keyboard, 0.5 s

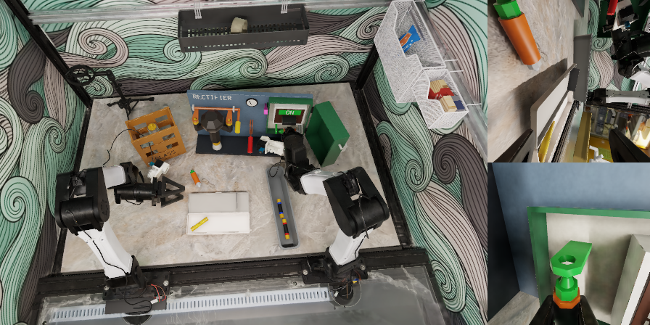R 150 878 568, 1 34 94, 2 -94 34, 19. L -222 921 360, 96 26 6, 26 -97 1, 71. Camera 992, -1 89 46, 100 1 0

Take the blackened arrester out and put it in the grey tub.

R> s6 q11 x19
